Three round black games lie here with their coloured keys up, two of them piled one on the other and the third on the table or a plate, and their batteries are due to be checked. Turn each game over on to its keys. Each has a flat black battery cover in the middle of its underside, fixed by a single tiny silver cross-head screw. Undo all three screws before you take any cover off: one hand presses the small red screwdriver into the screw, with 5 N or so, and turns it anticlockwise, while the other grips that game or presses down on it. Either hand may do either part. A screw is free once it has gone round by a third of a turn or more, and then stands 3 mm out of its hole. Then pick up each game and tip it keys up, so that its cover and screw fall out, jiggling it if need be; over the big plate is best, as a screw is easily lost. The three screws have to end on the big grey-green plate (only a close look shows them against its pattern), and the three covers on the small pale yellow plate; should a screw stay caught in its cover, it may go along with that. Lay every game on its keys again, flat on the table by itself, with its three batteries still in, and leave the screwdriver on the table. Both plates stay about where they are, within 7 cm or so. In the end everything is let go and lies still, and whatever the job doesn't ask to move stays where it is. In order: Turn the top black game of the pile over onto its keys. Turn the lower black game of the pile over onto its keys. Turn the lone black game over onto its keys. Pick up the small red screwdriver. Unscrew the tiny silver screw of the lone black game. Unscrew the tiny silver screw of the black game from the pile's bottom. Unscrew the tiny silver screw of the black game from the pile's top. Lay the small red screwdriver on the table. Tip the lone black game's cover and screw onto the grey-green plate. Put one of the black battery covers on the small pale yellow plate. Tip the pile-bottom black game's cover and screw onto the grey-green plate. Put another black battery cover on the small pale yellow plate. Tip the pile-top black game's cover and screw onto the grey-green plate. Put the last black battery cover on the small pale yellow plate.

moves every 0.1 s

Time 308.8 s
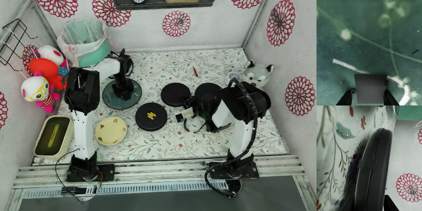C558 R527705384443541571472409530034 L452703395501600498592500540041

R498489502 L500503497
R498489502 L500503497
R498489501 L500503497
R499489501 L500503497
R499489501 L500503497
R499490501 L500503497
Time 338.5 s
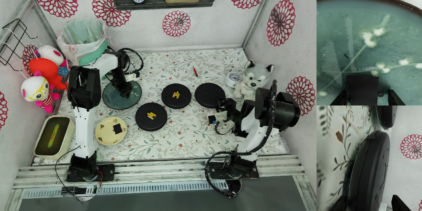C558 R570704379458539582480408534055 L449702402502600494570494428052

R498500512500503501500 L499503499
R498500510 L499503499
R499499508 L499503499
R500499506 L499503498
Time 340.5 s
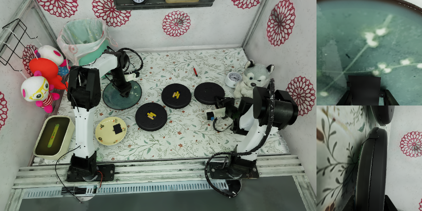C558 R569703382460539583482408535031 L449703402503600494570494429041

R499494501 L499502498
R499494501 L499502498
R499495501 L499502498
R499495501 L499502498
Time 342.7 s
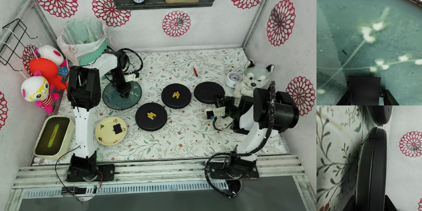C558 R569701383460539583482408535031 L449702400502600491570492429041

L500472503
L501466505
L500462501
L498460497
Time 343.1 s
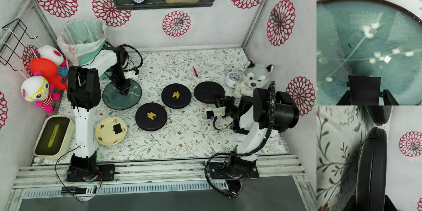C558 R569701383460539583481408534031 L449697401502600491570492429041

L494462482502499500490
L490460472504498501490
L491462477506498500490
L490462478508497500490
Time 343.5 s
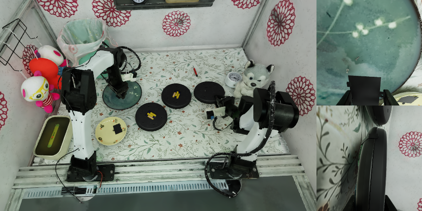C558 R568701383460539583481408534031 L447693392501599487570490429041

L489468477508496500490
L487474471507495501490
L486474471509495501490
L486476472510495500490
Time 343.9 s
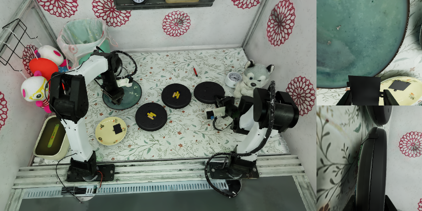C558 R568701383460539583482408534031 L442689379500599486571490431041

L485478471510494500490
L485484471510494501490
L485489472510494501490
L486493473510494501490
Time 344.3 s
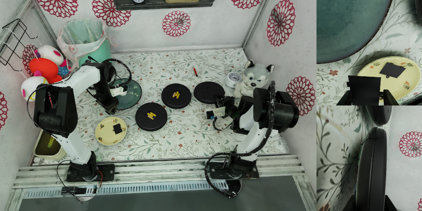C558 R568701383460539583482408534031 L437688365500599488574492433041

L486498475510494501490
L487502477510494501490
L489503482510494501490
L491505489510494501490
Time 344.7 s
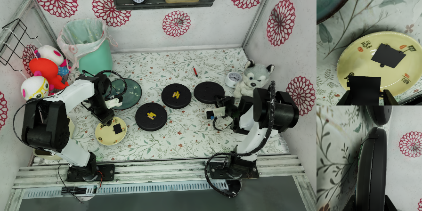C558 R568701383460539583482408534031 L433693352499599489577494436041

L493506496510495501490
L495503502510496501490
L497503508510497501490
L499502513510497500490
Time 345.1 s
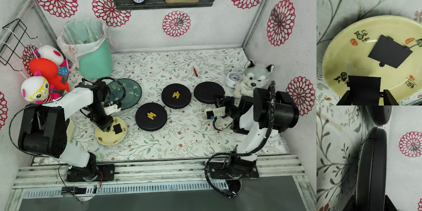C558 R568701383460539583482408534031 L432697348498599490578495438041

L500503513509497500490
L500500513508497500490
L500499513508498500490
L499500512507498500490
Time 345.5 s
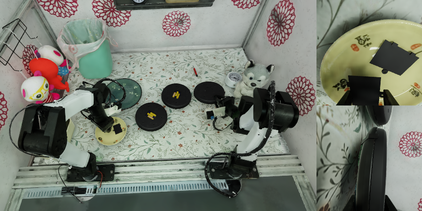C558 R568701383460539583482408534031 L432700349499600492578496438041

L499501511506498501490
L499502511505498501490
L500502511506498501490
L500499510506498500490
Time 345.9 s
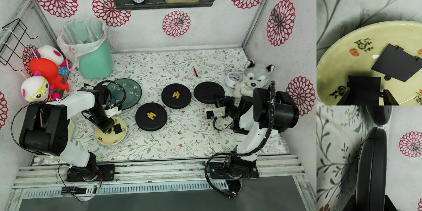C558 R568701383460539583482408534031 L432703349499600492578496438041

L500496510506498500490
L500493511506498500490
L500493511505498500490
L500493510505498501490
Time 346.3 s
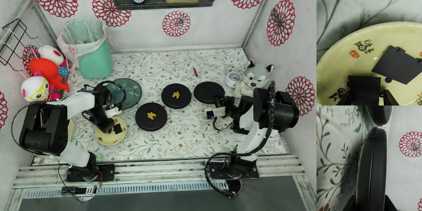C558 R568701383460539583482408534031 L432704349499600493579497438041

L500493510505498501490
L500493509505498500490
L500493509504499500490
L500493508504500500490
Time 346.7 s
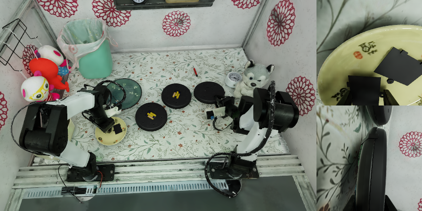C558 R568701383460539583482408534031 L431703350498600494579498439041

L500494506503500500490
L500496503
hold
hold
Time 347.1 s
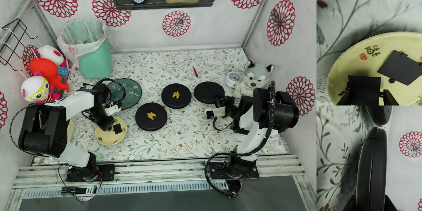C558 R568701383460539583482408534031 L431702352498600497579500439041

hold
hold
R500495500 L500500499500500500514
R500491500 L500500499500500500512
R500487500 L500489499500500500509
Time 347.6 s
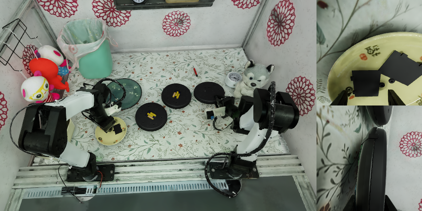C558 R568701383460539583482408535031 L432702352498600498579500439052

R500482500 L500477499
R500481500 L497469496502494499500
R500482499 L493468490503488499500
R499479498 L488476482503482499500
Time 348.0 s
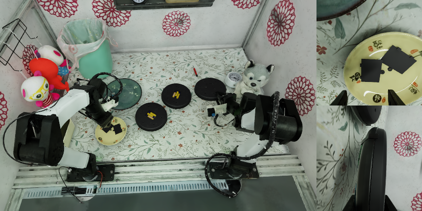C558 R569694383460537584481407532031 L430692352499600504583503445052

R499474498 L487482480503478498500
R499467498 L487487481504475497500
R498463498497501501490 L487491480504474497500
R483475496496498500490 L489495481503477497500
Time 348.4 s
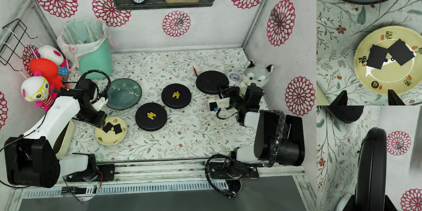C558 R568681385460535585480406529031 L426685348500599514594504467052

R468489495495495500490 L491497484502480497500
R458500495493493500490 L492498486501482497500
R472503497494497500490 L495502489500487498500
R475497501498498500490 L495502489500488498500
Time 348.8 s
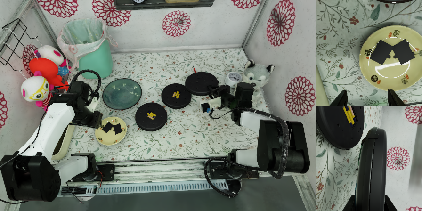C558 R556681382451539578477408531031 L424682345500598519599503483052

R472493503501498499490 L495502489500487497500
R462492504502495499490 L494500489501486497500
R472491505503497499490 L496502491500489498500
R474491508503498500490 L498504492500492498500
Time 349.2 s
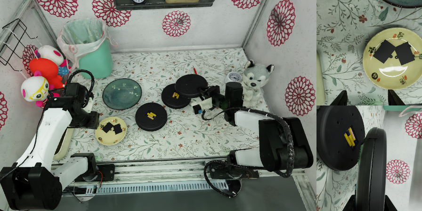C558 R544682381445541573473409531031 L422680343500597523600501496052

R471489509505498500490 L498505493499493498500
R462488509506496500490 L497505493499493498500
R471487508506497501490 L498504494499495499500
R472486509506499501490 L499506495498497499500
